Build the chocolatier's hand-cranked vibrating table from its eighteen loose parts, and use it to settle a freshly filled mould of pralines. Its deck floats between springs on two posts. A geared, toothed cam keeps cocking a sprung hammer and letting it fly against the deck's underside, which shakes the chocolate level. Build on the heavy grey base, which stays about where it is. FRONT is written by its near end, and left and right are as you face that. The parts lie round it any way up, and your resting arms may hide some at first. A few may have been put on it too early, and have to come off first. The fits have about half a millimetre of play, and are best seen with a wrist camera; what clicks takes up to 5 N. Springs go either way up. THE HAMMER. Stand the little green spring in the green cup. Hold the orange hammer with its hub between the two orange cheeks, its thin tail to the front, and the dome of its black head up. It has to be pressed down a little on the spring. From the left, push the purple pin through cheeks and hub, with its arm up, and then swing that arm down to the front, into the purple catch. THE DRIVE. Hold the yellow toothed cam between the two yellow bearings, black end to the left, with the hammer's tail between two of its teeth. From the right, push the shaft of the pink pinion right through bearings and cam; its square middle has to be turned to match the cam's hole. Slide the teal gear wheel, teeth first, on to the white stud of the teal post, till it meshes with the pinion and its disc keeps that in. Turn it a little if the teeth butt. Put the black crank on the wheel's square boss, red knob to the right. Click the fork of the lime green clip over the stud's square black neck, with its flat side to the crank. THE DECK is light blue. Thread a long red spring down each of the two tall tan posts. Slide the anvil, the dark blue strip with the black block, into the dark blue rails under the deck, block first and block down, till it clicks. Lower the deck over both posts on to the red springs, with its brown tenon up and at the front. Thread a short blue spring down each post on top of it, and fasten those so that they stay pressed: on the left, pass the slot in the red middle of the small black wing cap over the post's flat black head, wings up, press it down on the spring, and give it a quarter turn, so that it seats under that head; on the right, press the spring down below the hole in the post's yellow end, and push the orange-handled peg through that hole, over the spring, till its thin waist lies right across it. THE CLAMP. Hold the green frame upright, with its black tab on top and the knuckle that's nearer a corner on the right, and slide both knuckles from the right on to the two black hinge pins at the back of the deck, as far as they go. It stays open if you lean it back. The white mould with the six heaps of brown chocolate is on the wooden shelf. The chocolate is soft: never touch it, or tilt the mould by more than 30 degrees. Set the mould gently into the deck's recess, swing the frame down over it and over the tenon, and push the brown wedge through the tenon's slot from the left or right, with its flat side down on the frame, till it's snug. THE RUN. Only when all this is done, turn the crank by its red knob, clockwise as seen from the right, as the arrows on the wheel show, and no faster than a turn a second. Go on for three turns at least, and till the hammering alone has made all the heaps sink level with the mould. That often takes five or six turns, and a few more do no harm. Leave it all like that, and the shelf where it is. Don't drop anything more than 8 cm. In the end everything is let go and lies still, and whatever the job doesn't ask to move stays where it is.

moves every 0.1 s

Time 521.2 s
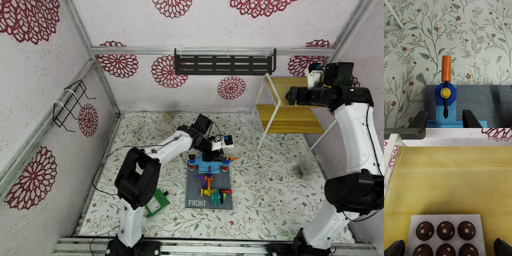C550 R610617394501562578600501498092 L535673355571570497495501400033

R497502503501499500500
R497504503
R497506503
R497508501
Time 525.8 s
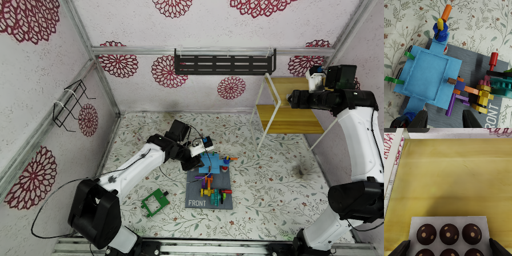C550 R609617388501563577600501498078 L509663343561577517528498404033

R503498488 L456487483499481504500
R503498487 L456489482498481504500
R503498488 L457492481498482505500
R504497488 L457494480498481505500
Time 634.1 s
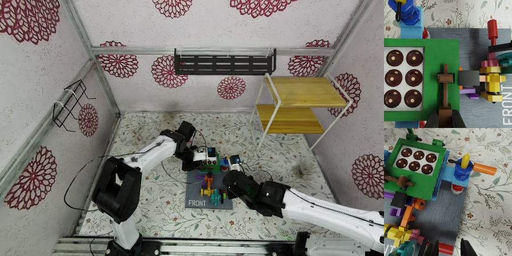C550 R540670328486573567598499521025 L512677344555584496495499400011

L499503500500500500506
L499503500
L498503501
L498504502
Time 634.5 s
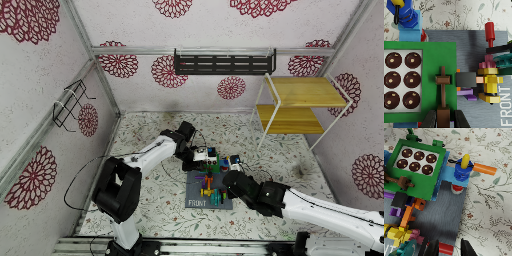C550 R540670328486573567598499521025 L512677344556583495495498400016

L497504502
L498504502
L498503502
L498504501
L497504501
L497503501
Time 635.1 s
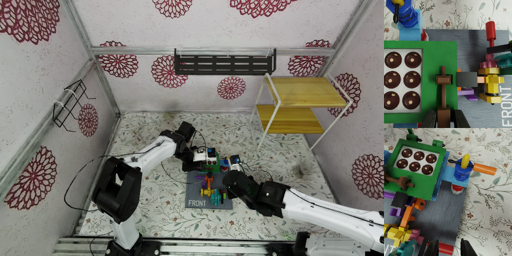C550 R540670328486573567598499521025 L512678344555583496495498400016

L498501501
hold
hold
hold
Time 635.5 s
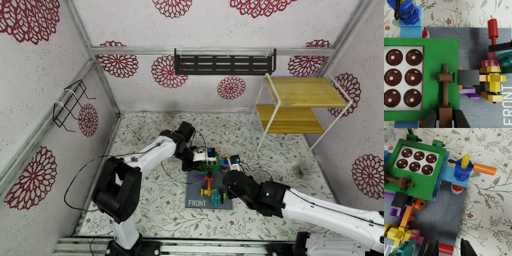C550 R540670328486573567598499521025 L511678344555584496495499400016

hold
L500500500500500500484
L500500500500500500484
L500500500500500500491
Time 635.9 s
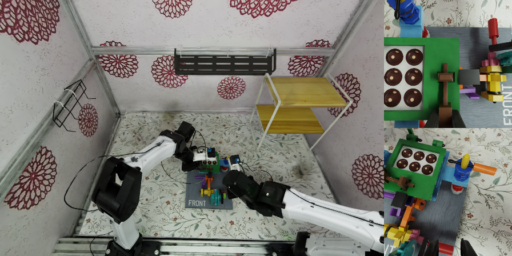C550 R540670328486573567598499521025 L511678344555584497495499400010

L500500499500500500491
L500500499500500500491
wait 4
L503499500
L505499500
L508499500
L509499501
L511499501
L511499501
L512499501
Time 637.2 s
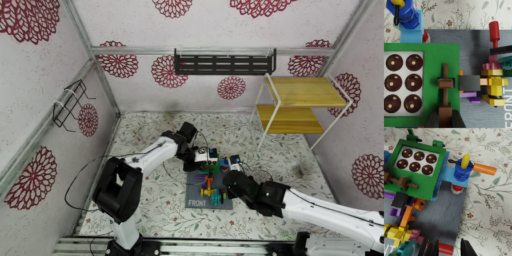C550 R540670328486573567598499521025 L513678344554584498495500400010

L513499501
L513499501
L513499500
L512499500
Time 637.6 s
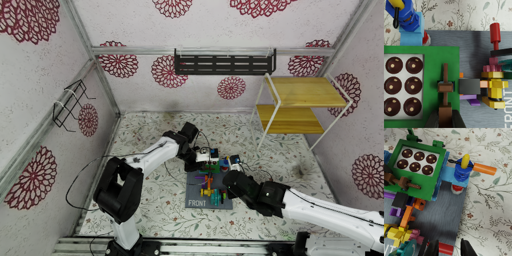C550 R540670328486573567598499521025 L514678344554584498496500400010

L512498500
L512498500
L512498500
L512498500
L512498500
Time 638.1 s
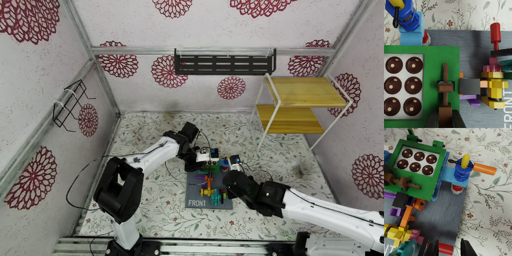C550 R540670328486573567598499521025 L514678344553585498496500400010

L512498500
L512498500499502497491
L512498500499502497491
L512498500500502497491
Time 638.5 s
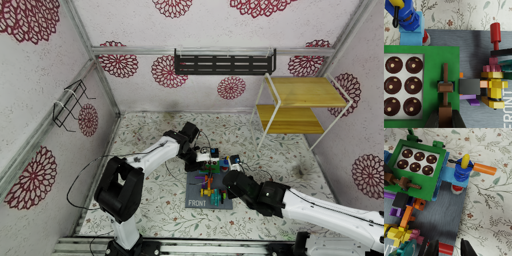C550 R540670328486573567598499521025 L514678344553585498496499400010

L512498500500502497491
L512498501500502497491
L511498501500502497491
L511498500500502497491
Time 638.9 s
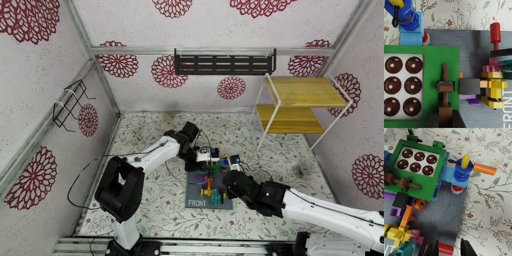C550 R540670328486573567598499521025 L514678344552585497496499400010

L511498500500502497491
L511498500500502497491
L511498501501502497491
L508498500501502497491
L505498500501501497491
L502498500501501497491
L500498500
L498498500
L498498500
L499498500
L499498500
L499498500
L499498500501501498514
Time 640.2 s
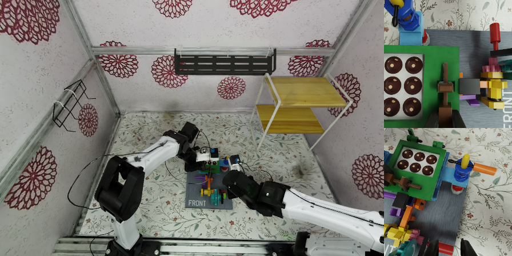C550 R540670328486573567598499521025 L514679344554584497496498400011

L499498500501501499508
L499497499501500499506
L498497499
L498497498
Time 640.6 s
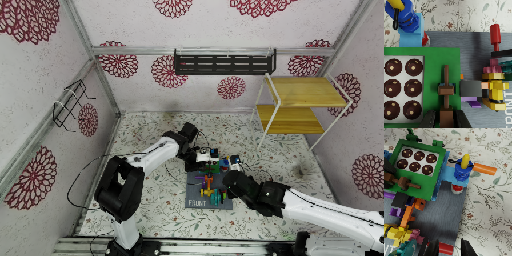C550 R540670328486573567598499521025 L514679344555584497495500400018

L498498498
L498498498
L498498498
L499499498
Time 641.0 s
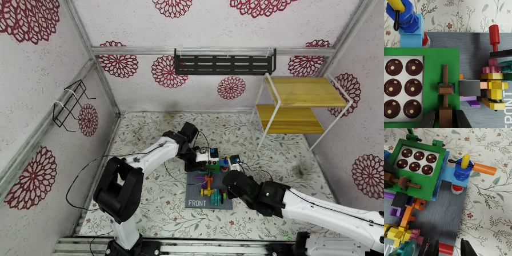C550 R540670328486573567598499521025 L514678344555584497495500400018

hold
hold
hold
hold
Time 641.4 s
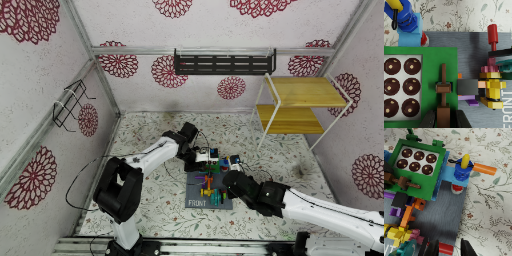C550 R540670328486573567598499521025 L514678343555584497495499400018

hold
R495501499499494505507 L495496499499500501500
R490502497497488510507 L490491497497500502500
R492504497496482513500 L484484498499498502500
R492502497497477515500 L480476502501497501500
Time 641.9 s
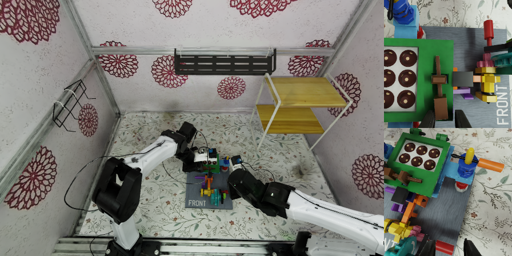C550 R541673328477574563596506528031 L511677342553585495497496400018

R493502496498473515500 L475474501504492500500
R491503494498470515500 L473476501505489500500
R489503492498468515500 L468483495504483500500
R488502491498467515500 L463493490501478502500
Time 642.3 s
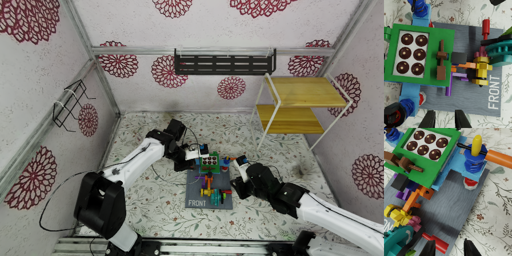C550 R545677328457574552587518546031 L502668340555584505508500400018

R488502489499467516500 L460498488500474503500
R489501488499466516500 L460497490500473503500
R491502486498466516500 L460496491500472502500
R492504485497466516500 L459497491500471502500
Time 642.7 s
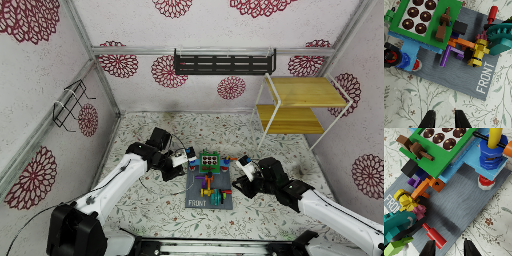C550 R546680328438570537572530563031 L490666334551584517533500405018

R493506482496466517500 L459498490499471503500
R493506480495466518500 L459498489499471503500
R494503480495468519500 L459498489498472503500
R494497481495470519500 L461500488497473503500
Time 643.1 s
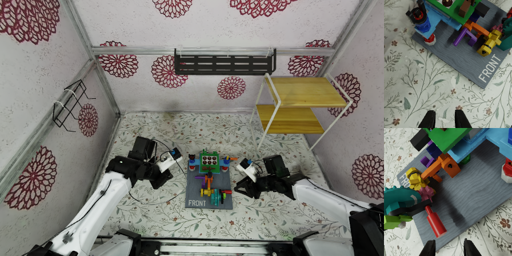C550 R548687325424564514550543575031 L478663329544584531557501418018

R493489485498476517500 L470502492497479503500
R494488488499478516500 L474503493497482502500
R496490489499481515500 L477504495498484502500
R498493491497483514500 L478503496498485502500
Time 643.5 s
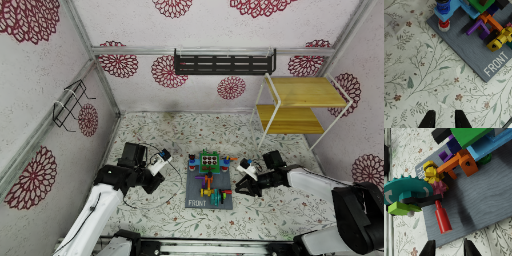C550 R548687325418557498531548582031 L471663326539584537570500428018

R498492490497486513500 L483502498499488502500
R498492490497486513500 L486501501499490502500
R499493491496486512500 L487502502500491502500
R500494492495487512500 L488502502500493502500
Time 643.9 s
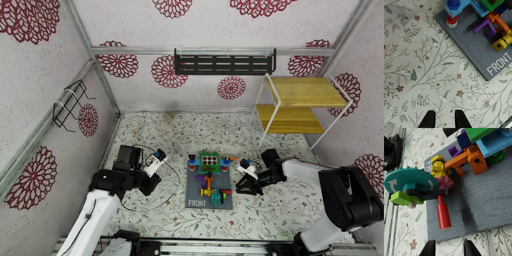C550 R549689325416553488519550585031 L468662325536584540575499434018

R500494493497490510500 L491502503500494502500
R499492494499492510500 L493502504500496502500
R498492497501494509500 L494503504499497502500
R497491498500496508500 L495503505500497502500
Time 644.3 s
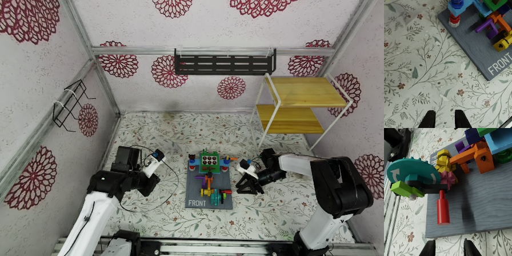C550 R549690325416550480508547588031 L467661324535584541576499436018

R497491497498498507500 L495503505500497502500
R497490496496500507500 L495503505500497502500
R497490496495501506500 L496503505500498502500
R497490496494501506500 L497502504
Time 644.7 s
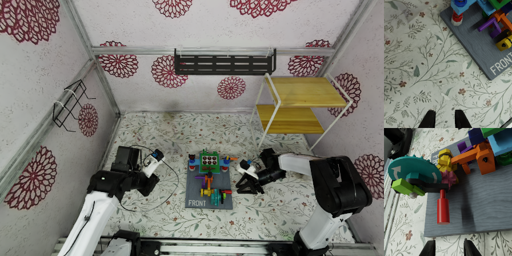C550 R550690325416550480506546589031 L466662325534585541577500437018

R497490496494501506500 L498502504
R497492497495501506500 L499500503
R498494498496501504500 L500500502
R498496499498501503500
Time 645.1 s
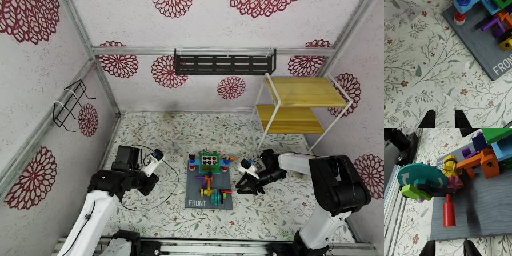C550 R549688324414546479504549587032 L465662325533585542578501437018

R499498500
hold
hold
hold
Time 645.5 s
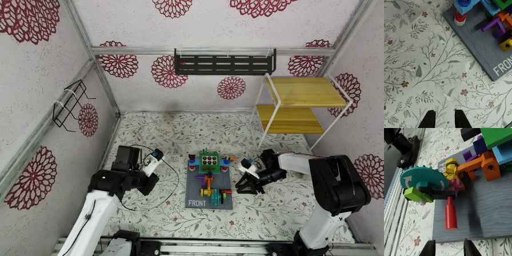C550 R549688324413544479504550586032 L465662325533585542578501437018

hold
R494503501502499500500
R488505502504499500500
R483508501504499500500
R481509498
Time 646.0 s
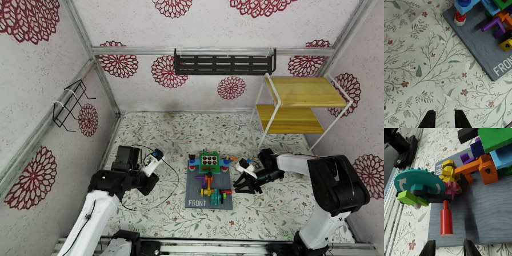C550 R546689325413544479504548588032 L465662325533585542578501437018

R485507497
R488505499
R489503499
R489503497
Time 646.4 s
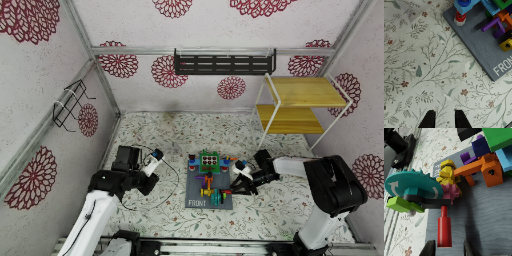C550 R543691324413545479504549587032 L465662325533585542578501437018

R489502496
R491501495500500500500
R491500494499500500500
R493499495
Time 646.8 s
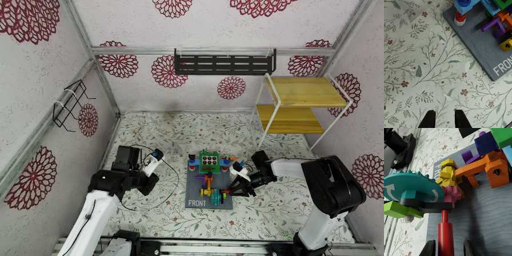C550 R541693323413545479505550586032 L465662325533585542578501437018

R495499495
R496498497
R496498497
R497497497
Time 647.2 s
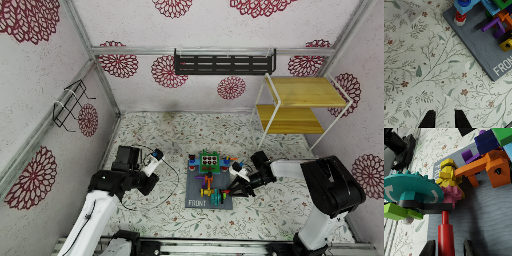C550 R540693323413545479505552586032 L465662325533585542578501437018

R497497497
R497497498
R498497500
hold
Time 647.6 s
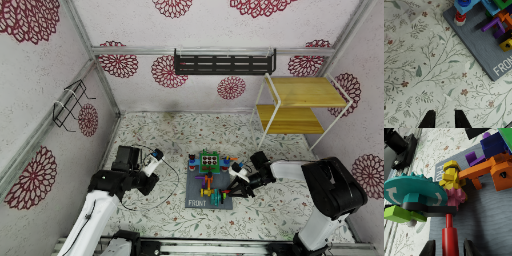C550 R540692322413544479504550587032 L465662325533585542578501437018

hold
hold
hold
R500500500500500500469
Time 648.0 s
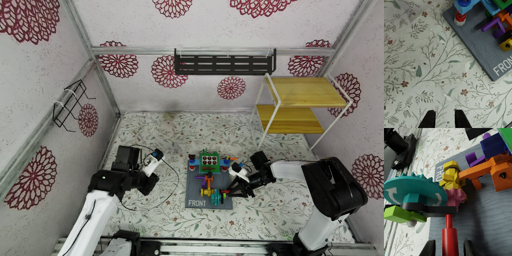C550 R540692322413544479504550587023 L465662325533585542578501437018

R500500500500500500469
R500500500500500500487
R500500500500500500487
R500500499500500500487
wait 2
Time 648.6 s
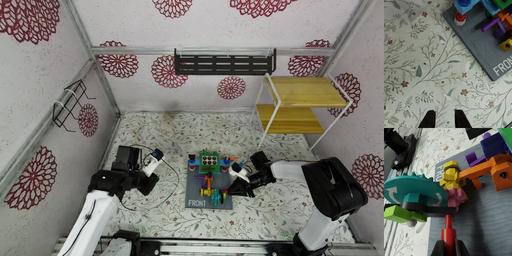C550 R540692322413544479504550587014 L465662325533585542578501437018

hold
hold
R502510489498496499490
R504520477496492497490
R504520477495492497490
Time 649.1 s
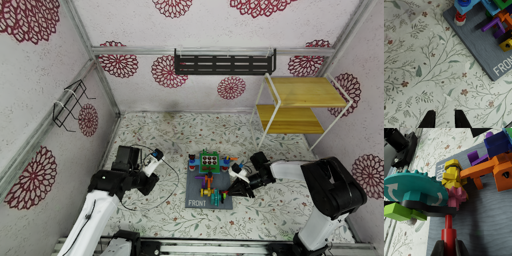C550 R540694321414545477502548588014 L465662325533585542578501437018

R503520468493494499490
R502515463493496502490
R500508456493498503490
R500499453492499503490
